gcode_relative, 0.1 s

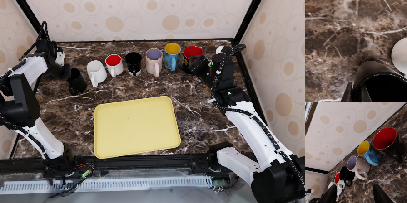R 338 -226 260, 92 21 -34, -12 -66 -74, 53. L 424 370 89, 43 4 -90, 7 -100 0, 10. Camera -167 -45 821, 51 -1 -86, -3 -100 -1

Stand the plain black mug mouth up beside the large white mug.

T1 G91 G1 X0.0 Y0.0 Z0.0 A0.0 B0.0 C0.0 S53.9
T2 G91 G1 X-1.3 Y0.0 Z-2.6 A-0.1 B0.4 C-0.1 S0.0
